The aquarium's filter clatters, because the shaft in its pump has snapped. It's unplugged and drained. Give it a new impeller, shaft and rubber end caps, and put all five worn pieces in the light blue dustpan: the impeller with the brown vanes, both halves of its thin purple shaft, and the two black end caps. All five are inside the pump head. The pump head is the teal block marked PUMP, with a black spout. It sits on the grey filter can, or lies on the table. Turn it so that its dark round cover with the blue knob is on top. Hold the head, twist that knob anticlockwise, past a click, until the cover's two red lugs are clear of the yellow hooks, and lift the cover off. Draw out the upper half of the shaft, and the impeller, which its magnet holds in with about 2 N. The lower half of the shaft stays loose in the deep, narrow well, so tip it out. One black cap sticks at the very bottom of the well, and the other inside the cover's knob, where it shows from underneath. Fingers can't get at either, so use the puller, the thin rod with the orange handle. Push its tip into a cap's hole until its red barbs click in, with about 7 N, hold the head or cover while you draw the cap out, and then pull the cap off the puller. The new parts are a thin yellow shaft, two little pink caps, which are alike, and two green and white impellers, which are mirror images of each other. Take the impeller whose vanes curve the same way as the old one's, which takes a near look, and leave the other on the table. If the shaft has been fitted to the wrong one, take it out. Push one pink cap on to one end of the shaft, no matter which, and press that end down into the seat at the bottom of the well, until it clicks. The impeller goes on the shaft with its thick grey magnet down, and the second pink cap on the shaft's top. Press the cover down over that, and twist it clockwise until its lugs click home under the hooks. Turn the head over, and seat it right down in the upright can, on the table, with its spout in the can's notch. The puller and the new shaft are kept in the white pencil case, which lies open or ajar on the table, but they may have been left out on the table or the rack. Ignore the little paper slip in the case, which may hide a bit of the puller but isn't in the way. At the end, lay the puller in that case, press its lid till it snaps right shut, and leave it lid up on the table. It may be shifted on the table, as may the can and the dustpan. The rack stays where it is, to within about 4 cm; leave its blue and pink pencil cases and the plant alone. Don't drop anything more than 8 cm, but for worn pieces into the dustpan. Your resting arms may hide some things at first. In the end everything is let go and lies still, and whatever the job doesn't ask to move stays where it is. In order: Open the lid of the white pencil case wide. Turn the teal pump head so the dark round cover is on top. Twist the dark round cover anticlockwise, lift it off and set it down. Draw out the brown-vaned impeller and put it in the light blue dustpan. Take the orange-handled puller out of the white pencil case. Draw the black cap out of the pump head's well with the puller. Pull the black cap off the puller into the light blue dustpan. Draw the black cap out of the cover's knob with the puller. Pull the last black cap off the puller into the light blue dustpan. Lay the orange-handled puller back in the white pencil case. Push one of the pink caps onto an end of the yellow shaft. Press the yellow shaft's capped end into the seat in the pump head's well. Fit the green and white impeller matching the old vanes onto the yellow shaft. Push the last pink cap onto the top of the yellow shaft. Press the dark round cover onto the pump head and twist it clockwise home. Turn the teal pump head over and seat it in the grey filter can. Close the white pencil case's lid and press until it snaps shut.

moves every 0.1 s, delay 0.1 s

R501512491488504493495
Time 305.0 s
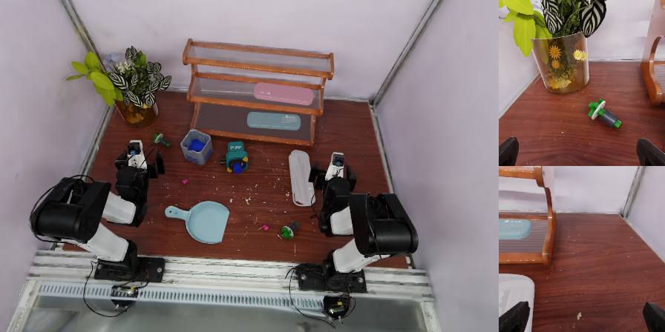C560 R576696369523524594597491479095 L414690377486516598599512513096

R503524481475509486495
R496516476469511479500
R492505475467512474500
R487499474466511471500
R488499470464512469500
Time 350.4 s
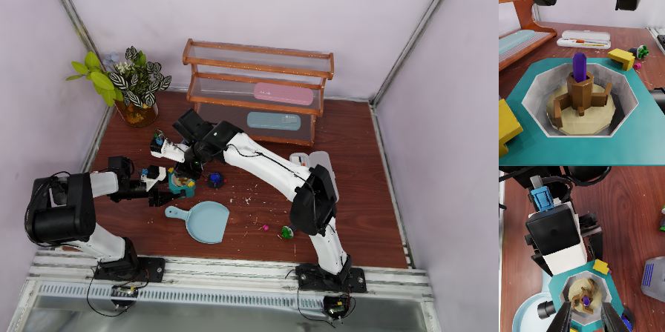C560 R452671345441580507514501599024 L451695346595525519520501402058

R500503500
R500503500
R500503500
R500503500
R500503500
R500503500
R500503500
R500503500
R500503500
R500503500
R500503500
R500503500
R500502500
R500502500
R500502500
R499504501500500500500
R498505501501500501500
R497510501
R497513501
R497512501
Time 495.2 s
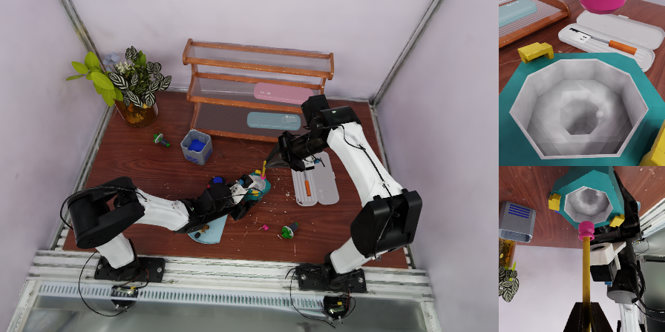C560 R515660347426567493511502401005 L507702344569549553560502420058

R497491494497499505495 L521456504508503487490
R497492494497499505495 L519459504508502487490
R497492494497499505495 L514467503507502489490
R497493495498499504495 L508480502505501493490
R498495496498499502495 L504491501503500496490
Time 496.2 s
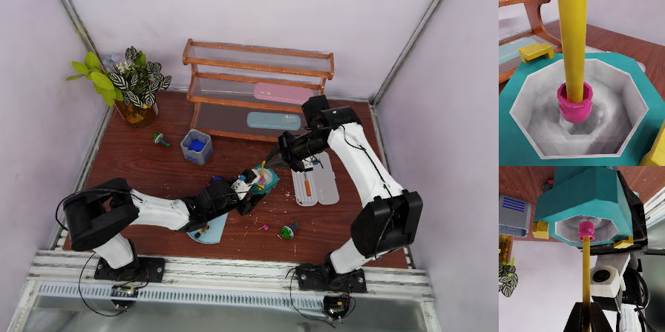C560 R514658345423563491512500401005 L513690345576535555558501419058

L498504500
L498504500
L498504500
L498504500
L498504500
L498504500
L498504500
L498504500
L499504500
L499504500
L499504500
L499504500
L498501500500500500490
L498497501501500499490
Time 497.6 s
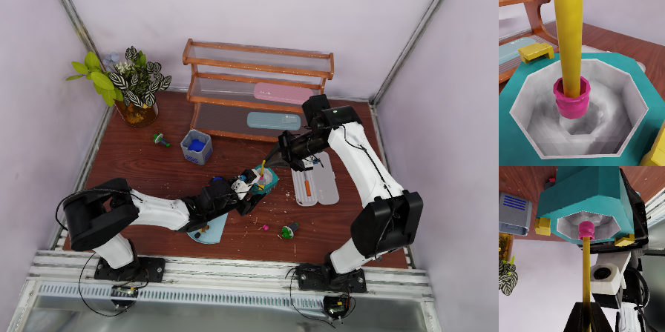C560 R514658345423563491512501401005 L513691345576535555558501419058

L498495501
L499492501503500498490
L500492501503501498490
L500491501503501498490
L501491501502501497490
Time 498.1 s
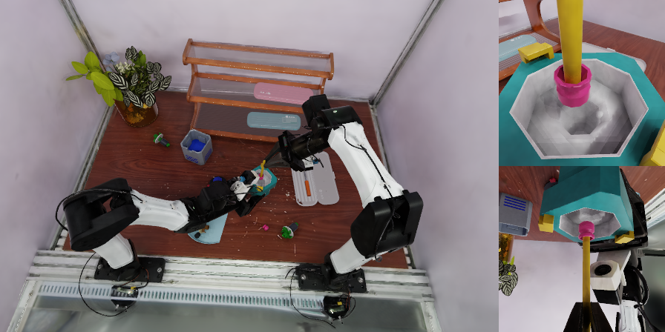C560 R515658345423564491512501401005 L512692344576536555558502418058

L501490501502500497490
L501491501502500497490
L501491502
L500493501
L500494501
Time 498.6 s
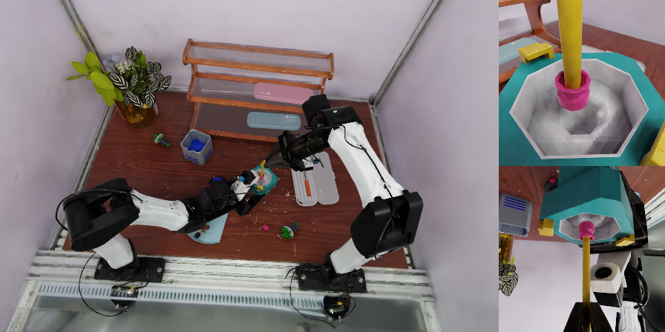C560 R515658345423564491512501401005 L513691344576534555558502419058

L500495501
L500496501
L500498500
hold
hold
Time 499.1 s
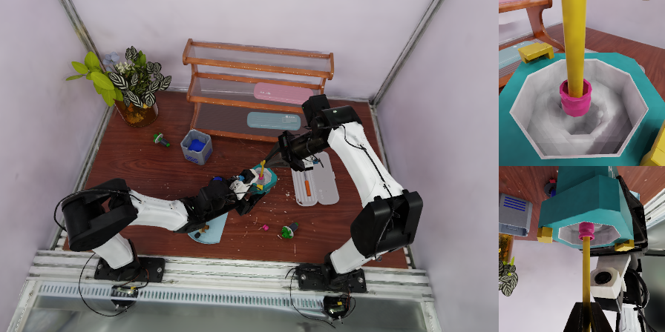C560 R515658345423564491512501401005 L513689345577533555558502419058

hold
L500500500
R500500499 L500499500
L500498501
R501500500 L500497501
L499497501499500501490
L499497501
L499496501
L500496501498500503490
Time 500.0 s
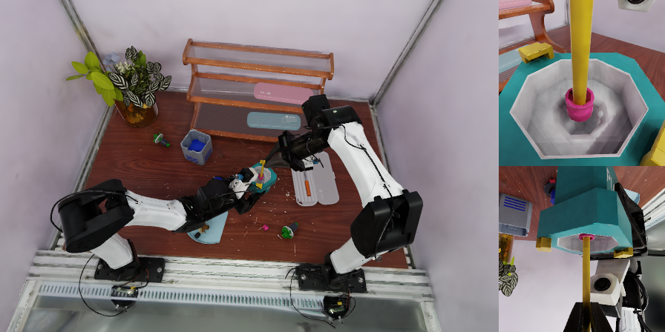C560 R515658345423564491512501401005 L512687345577531556558501419058

L501493501498500504490
L502490501498500503490
L503485501
L503483501
L503484502
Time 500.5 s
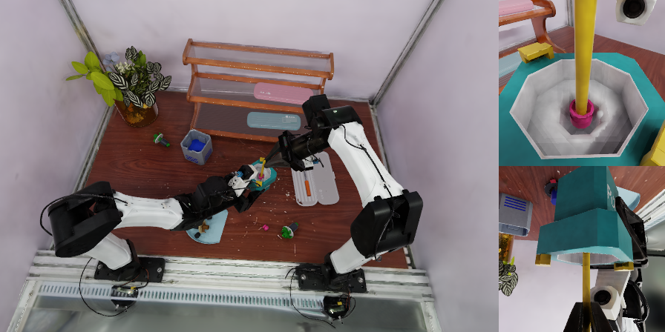C560 R515658346423564491512501401005 L512682345576533556558502419058

L503484502
L503487501499501502490
L502490501
L502492501
L503490501
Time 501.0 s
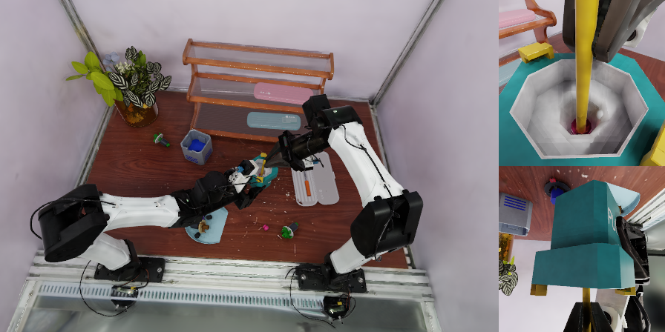C560 R515658345423563491512501401005 L512678345576533555558502419058

L503488502
L503485502500500499490
L504482503501500498490
R501502500 L505478503502500496490
R503506500500500496495 L507464505505500491490
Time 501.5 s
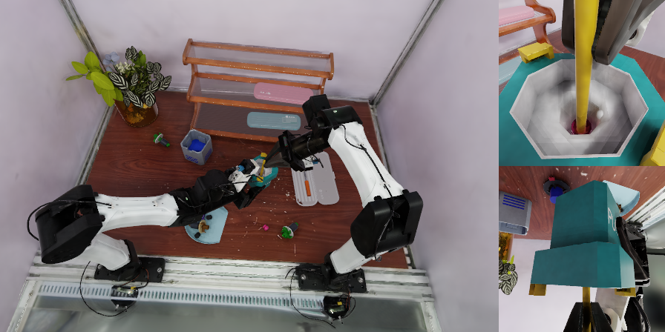C560 R514658345423563491512501401005 L512677345576535555558502419058

R505510500499501494495 L509450506508500486490
R508516500498501491495 L510435506511500481490
R511522501497502488495 L512420508514499477490
R513525502497502487495 L512417508515499476490
R513528502496502486495 L511418508514499476490
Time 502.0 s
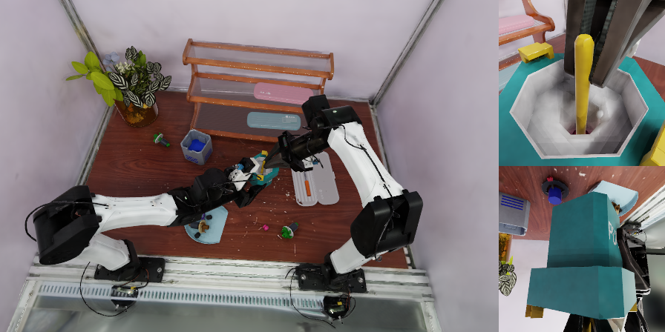C560 R514658345423563491513500401005 L513673345578531555557502418058

R512527501496502487495 L509427507512499479490
R511526501496502488495 L509432507511499480490
R509522501496501491495 L507449506508499486490
R507517501497501493495 L505466504505499492490
R503510501498501496495 L503480503502499496490
R500503501500500500495 L502494502500499500490
R500501501 L502496502499499501490
R500500501501500500495 L502499503
L502499502
L502498502
L502499502
L502498503
L502499503
L502498502
L502498502
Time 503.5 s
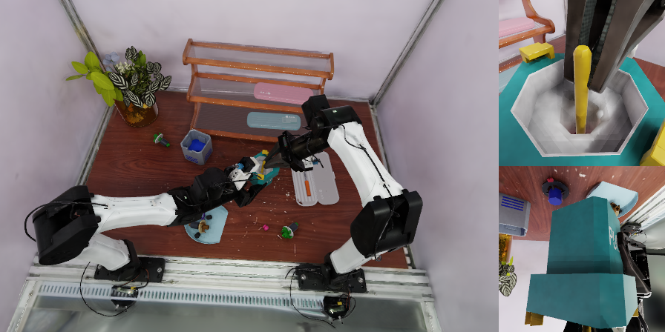C560 R514658345423563490513500401005 L513673345578532555557502418058

L502498502
L502498502
L502498502
L502498501
L502498501
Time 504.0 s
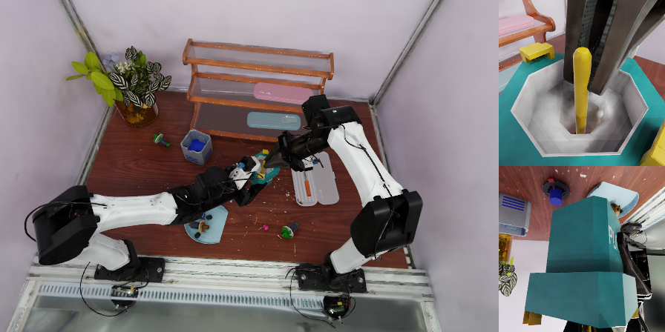C560 R514658345423563491513501401005 L513673345577533555558502418058

L502498501
L502498501
L501498500
L501498500
L501498500
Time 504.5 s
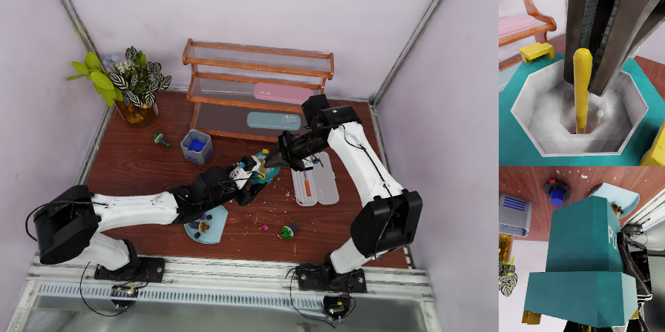C560 R515658346424564491512501401005 L513674345576533555558502419058

L501498500
L501498500
L501498500
L500498500
L500498500
L500498500
L501498499
R500499499500500500517 L501498499
R500500500500500500517 L500498500
R500499499499500500514
hold
R500500498
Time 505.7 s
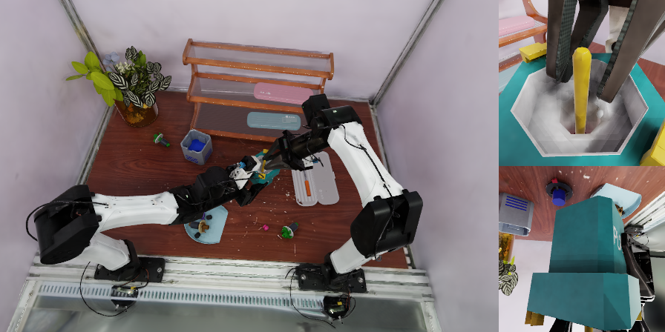C560 R515658346424564492512502401021 L513673345577533555557502418058

R500500498
R500500498
hold
R501496496 L500498501
R502492494496500499500 L500497502501500498490
R504484494497499497500 L496502512502499497490
R505478494499499495500 L491508521502498496490
R509490493503495488500 L481525533500495499490
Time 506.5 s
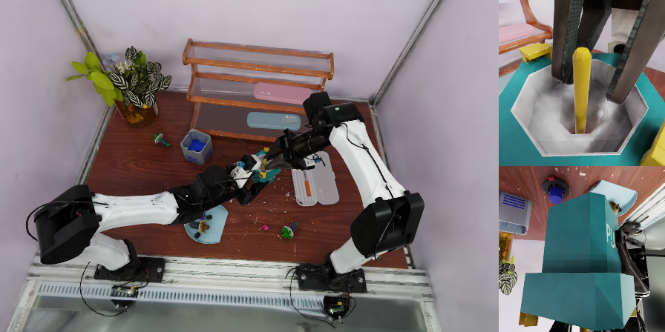C560 R515653345425565491513501401021 L514670347579526555557501418058

R513505491506491481500 L475541539498493503490
R516527487510485471500 L477549529495495507490
R517541484514481464500 L482551517492498509490
R518551481516478459507 L491540502493501508490
R520556480518478457507 L496529496494503507490
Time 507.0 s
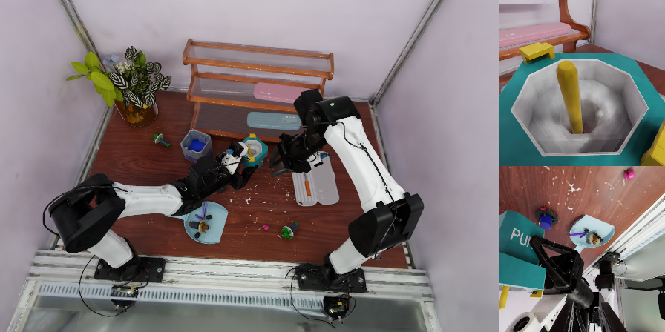C560 R519662337454588485531501405024 L506678362572524565567500426058

R521553480520478458500 L498525493494503507490
R519550483522478460500 L498526493494503508490
R516549485523479461500 L497528493494503508490
R514549485523480462500 L497527493494503508490
R511548484522480465500 L497527493494502508490
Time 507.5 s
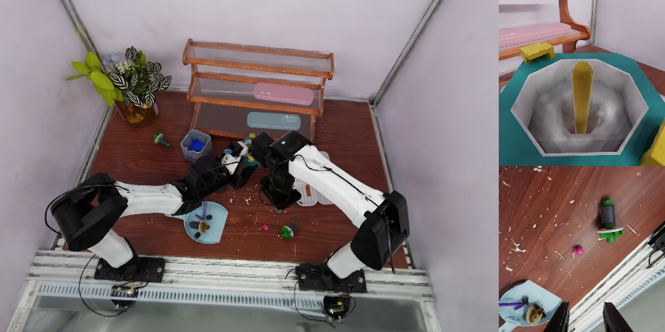C560 R525684320512599492562486423028 L506678362573524564566499425058

R509548484520481467500 L497524495494502507490
R507544487516485471500 L497518497495501506490
R505539488514487476500 L498512498497500504490
R503527493510491484500 L498506499499500503490
R502519495507494490500 L499502500
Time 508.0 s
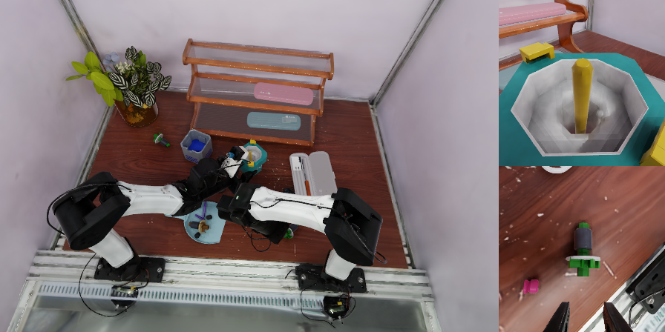C560 R529701309550586512572467439028 L505684360573532561564500424058

R500510500506498496500 L501499497
R500506502505500498500 L502496493499499501490
R499504503504500499500 L508487481500501500490
R499504502 L514477471501503500490
R499504502 L519465465503505497490
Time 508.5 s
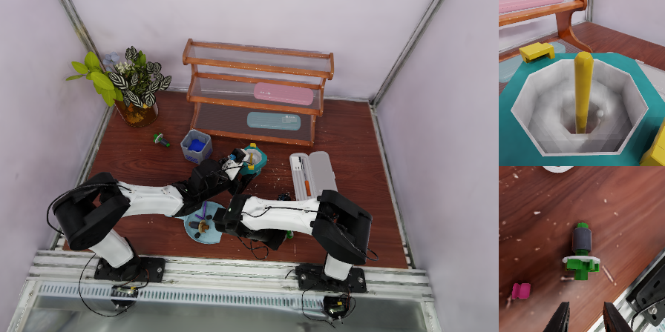C560 R529702309552584515572467439028 L507685354573536558562502421058

R499505502 L514466476504503495490
R500504501 L506474491503499495490
R500503501 L501483501502497497490
L500485503501496497490
L500483503502497496490
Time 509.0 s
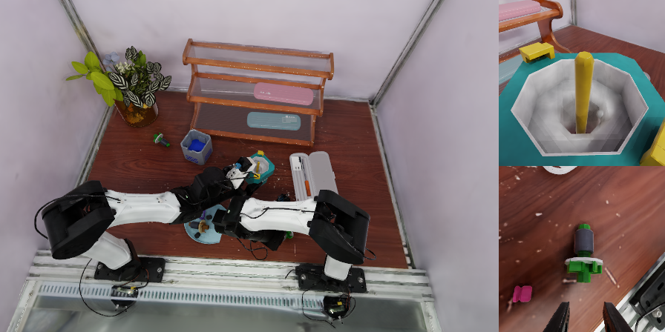C560 R529704309553583517572467438028 L509682349575536556559503420058

L501481503502497495490
L502481503502498495490
L503483502502499495490
L503487501502500497490
L503494500
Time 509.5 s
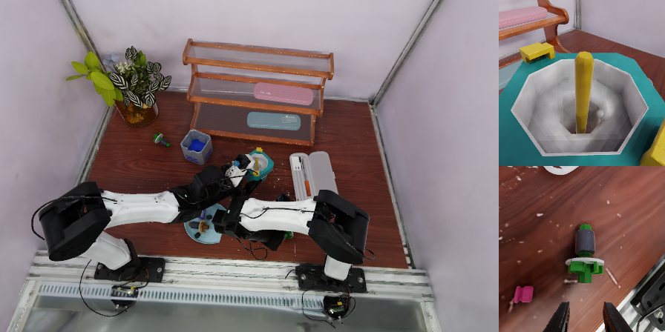C560 R529704310553583517572468438028 L509678351574532559562502421058

L502497499
L502499499
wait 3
R501503501 L508499495503508497490
R501507502500500502500 L515498491505516494490
R503513503 L520516490506527494490
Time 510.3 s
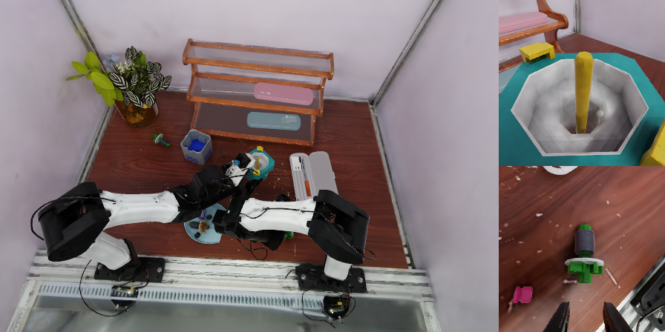C560 R530705309553583517571467438028 L512675349580526554556501417058

R505517505500501502500 L521541489507535496490
R505518506 L513564494504534501490
R505518507 L507572492501532504490
R505514506500501501500 L503555492499523503490
R504510504 L501536495499516502490
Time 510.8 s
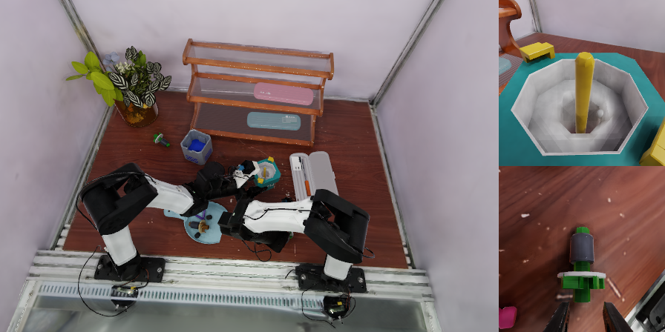C560 R533711310554583516570466438028 L516696350591529529530501405058

R501506504 L502515496501510499490
R500503503 L502505498502507498490
R498501503 L499505497501505499490
R499500503 L497510497500504501490
R499500503 L496513497499503502490
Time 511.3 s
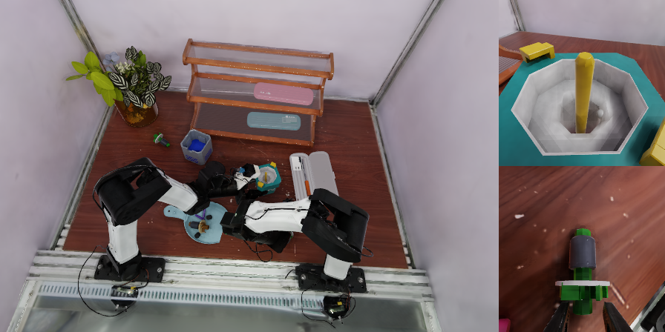C560 R533712310553583516570467437028 L518696350594526523524502403058

R500500503 L495514497498502502490
R500500502 L496513498498502502490
L496510497
L497506497
L498504497
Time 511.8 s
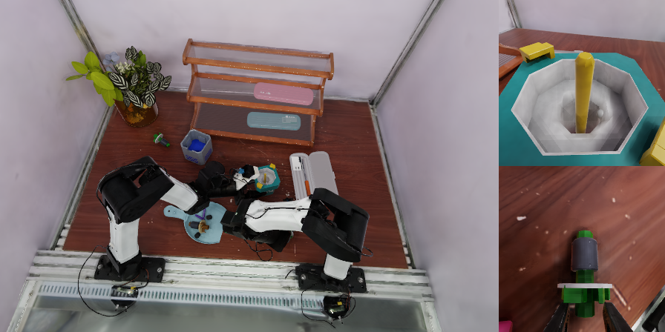C560 R533712310553583516571467437028 L517699350594527521522502402058

L498503497
L498503498
L499502499
hold
hold
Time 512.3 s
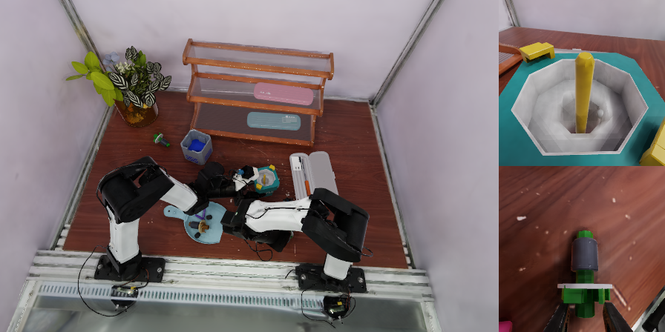C560 R534712310553583516570467437028 L517700350594528521521501402058

hold
R499499501
R499498501
R499498501
R498497502
R498497501500500500472
R498497501500500500472
R498498501500500500486
R498498501500500500486
R498498501500500500486
R500494500499500499490
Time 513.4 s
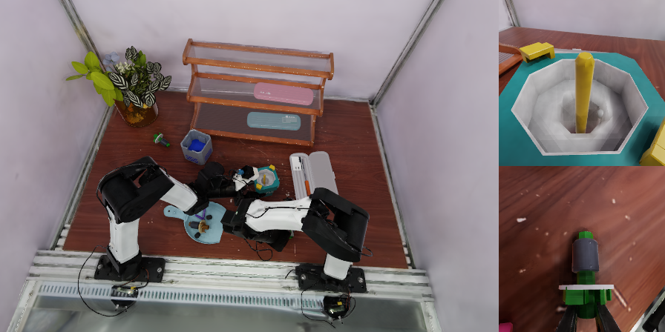C560 R533712311553583516570467437014 L517700350594528521521501402058

R502490499499500498490
R504484498499500497490
R505479498
R503481499499500499490
R501484499500500500490
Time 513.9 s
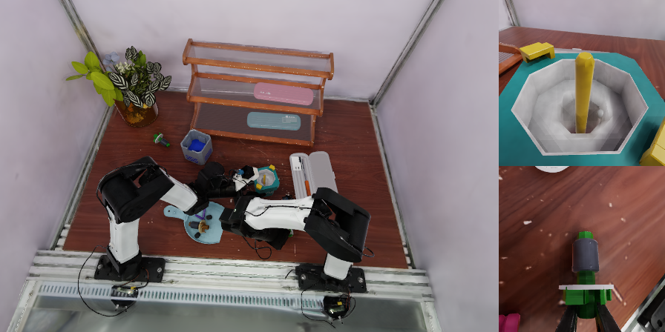C560 R533708311553583516570467437014 L517700349594528521521501402058

R502491499
R503494498
R503496499
R502496499
R502497499
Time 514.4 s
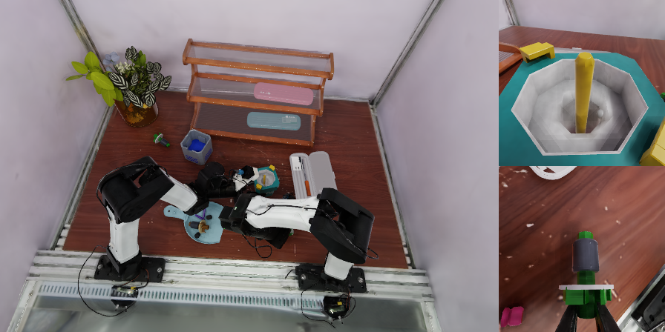C560 R533706311553583516570467437014 L517700349594528521521501402058

R502497499
R501497499
R501498499
hold
hold
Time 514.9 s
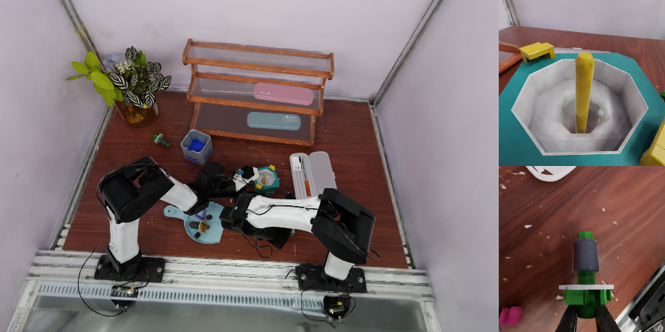C560 R533705311554583515570466437014 L517700350594528521521501402058

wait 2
R507486492495505506490 L505501494
R515471484490509512490 L510502488499499500490
R512453487485517525490 L508498489
R507444491481521533490 L506494489499500501490
R493441503480524539490 L502490495500500500490
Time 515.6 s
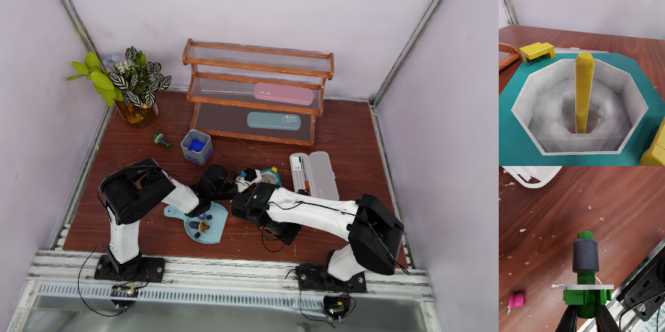C560 R537692311533594504565480427014 L519700347593529521521501402058

R481442510480523543490 L500487499
R471445518481523545490 L500488499
R465445523483523548490 L501492499
R459445533485524549490 L501495499
R454445543486525550490 L501495499
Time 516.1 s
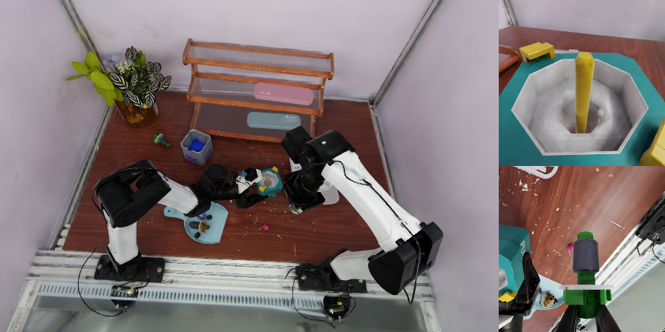C560 R533667323477597490536499407014 L519698347593530521522501402058

R450453554488523546490 L501495499
R448459560491521543490 L501494499
R454478554495515533490 L501494499
R461493547498511525490 L501495499
R473504530500505516490 L501497499
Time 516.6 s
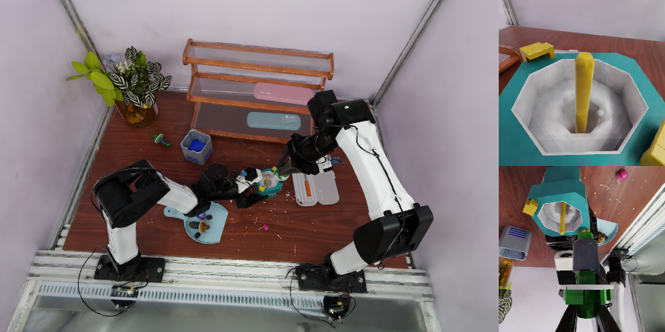C560 R522655341439579494509499400014 L519697347593529522522501403058

R483510519500502510490
R488509512500500508490
R489506510501500507490
R489503511501499507490
R490502510502499507490
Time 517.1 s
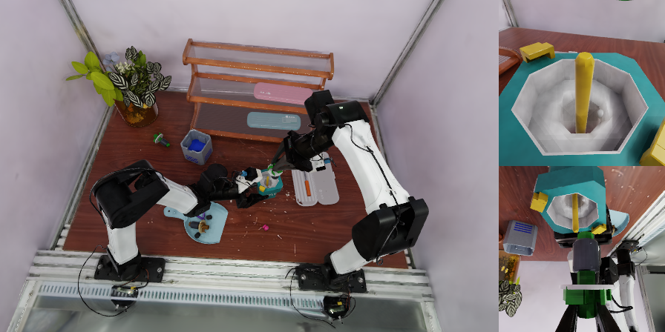C560 R520657343436576494507498400014 L519697347593529521522501402058

R490501510502499507490
R490501510502499506490
R491501509501499505490
R494502508501499504490
R496502505
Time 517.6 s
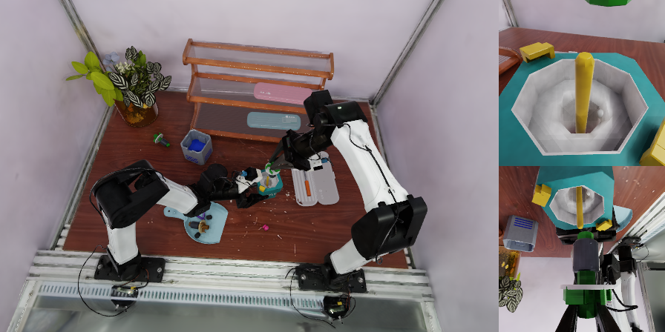C560 R518657345432573494507499400014 L519697347593529521522501402058

R498500502
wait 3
L501499501
L502498501
L503495502
L504493502
L504493503
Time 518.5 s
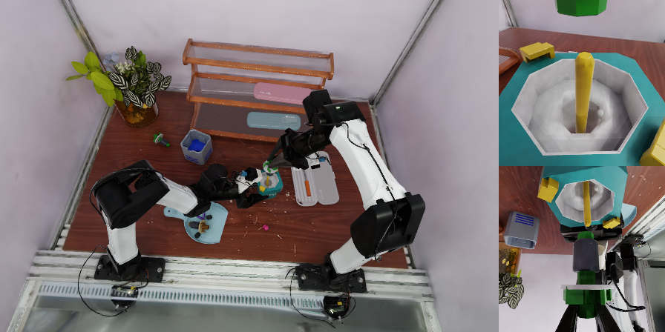C560 R518657346431572495507500400014 L519697346593529521522501402058

L504493503
L503494503
L503496502
L503496502
L502496502
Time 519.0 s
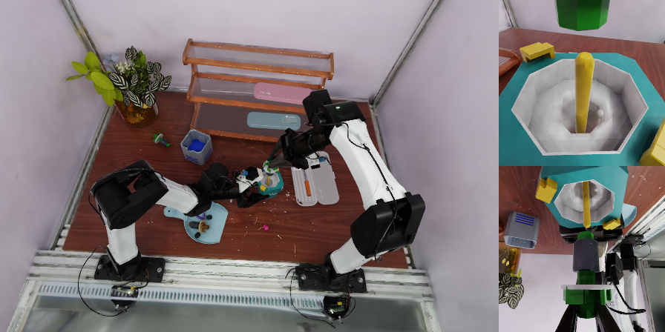C560 R518657346431572495508500400014 L520696347593529521522501402058

L501497501
hold
hold
hold
hold
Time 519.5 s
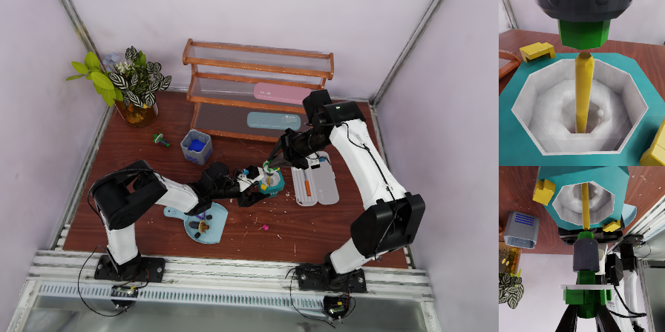C560 R518657346431573495508500400014 L520695347593529521522501402058

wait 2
L500499501
L500498500
R500500501 L500497500
L500495500
L499494500
L499492500
L499492500
L500493500
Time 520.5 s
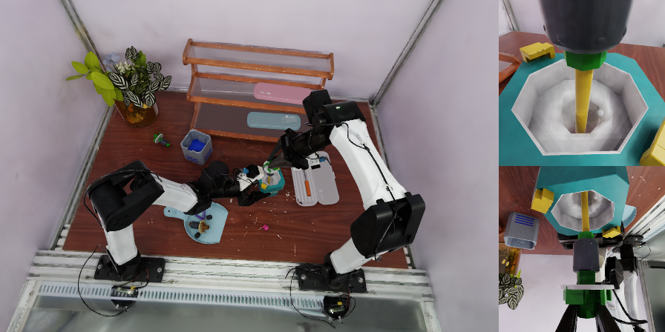C560 R518657346431573495508500400014 L520693347593529521522501402058

L500494500
L499497500
hold
hold
hold
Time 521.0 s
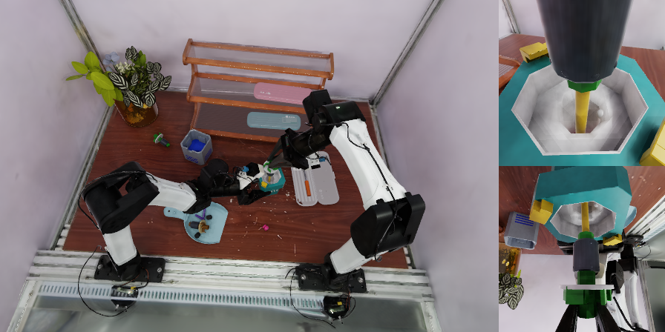C560 R518657346431573495508500400014 L520691347593529521522501402058

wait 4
L500498501501500498490
L500497500
L500496500501500497490
L501495500501500496490
L500495499501500496490
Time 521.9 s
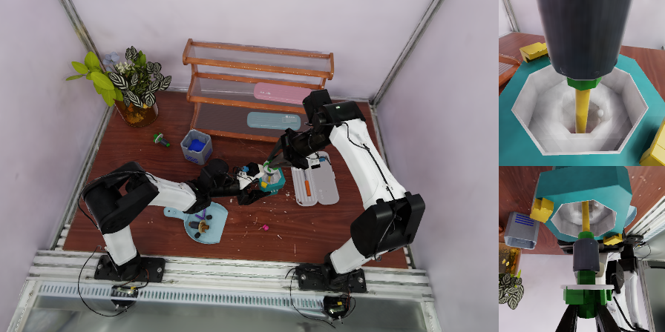C560 R518657346431573495508500400014 L520691347593528521522500402058

L500495498501500496490
L499495498
L498494497
L497491497500501499490
L497489496
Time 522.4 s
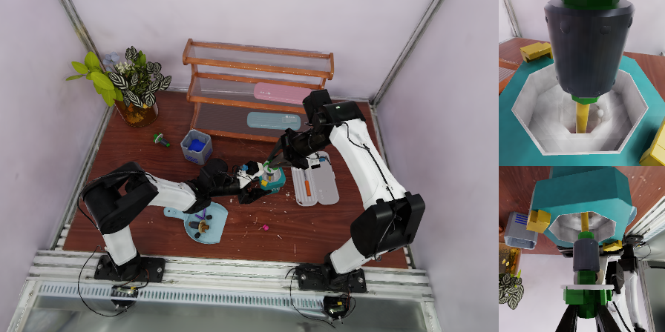C560 R518657346431573495508500400014 L520688347594525522523501403058

L497489497
L497491497
L498492497498501502490
L499490498
L500488498
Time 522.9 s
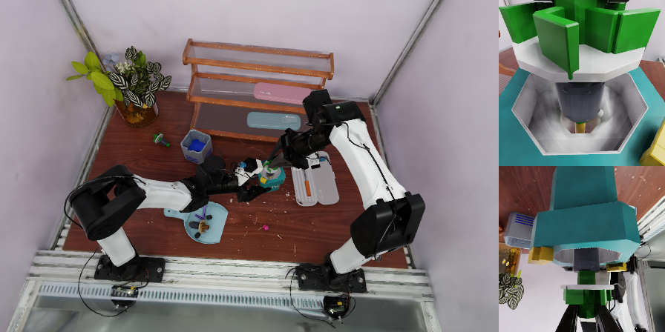C560 R518657346431573495508500400014 L520682346594525522523501403058

L499488499
L500488499
L500484499
L501482500
R501502501 L501479500502501497490
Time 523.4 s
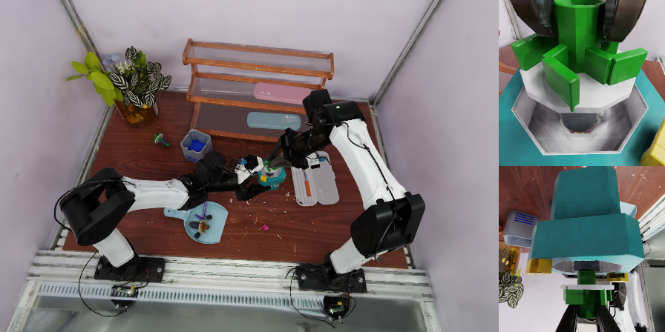C560 R517657346431572494508500400014 L519679346594528521523499403058

R501502501 L502482501503501497490
R501502501 L501488500502501498490
L501494500
L501495500
L501496500
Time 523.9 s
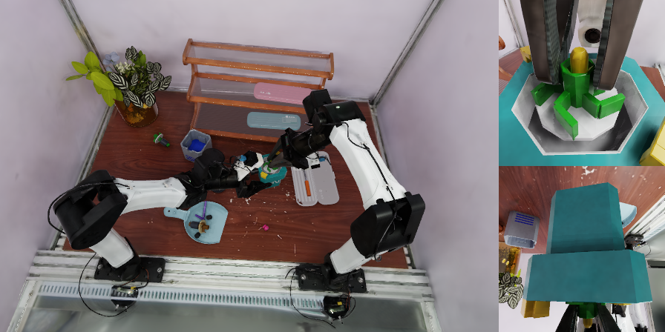C560 R518657346431572495508500400014 L519675346594525522523500403058

L501495500
L501495500
L501495500
L501495499
L501496499
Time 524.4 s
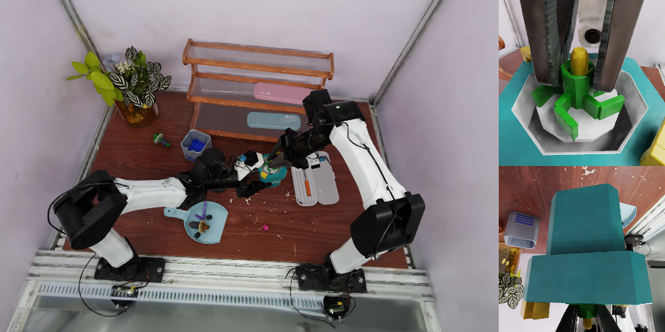C560 R518657346431573495508500400014 L519674346594525522523500403058

L501497499
hold
hold
hold
hold
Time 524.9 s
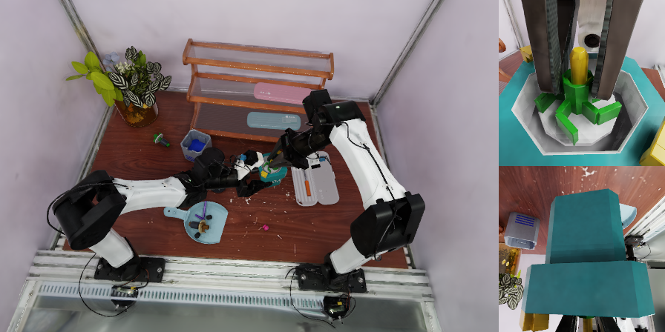C560 R518658346432573495508500400014 L520674346594525522522501403058

hold
R500500499499500500516
R500500499499500500516
R500500500499500500514
R499500500
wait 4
R500495498498500499500
R501491495497500499500
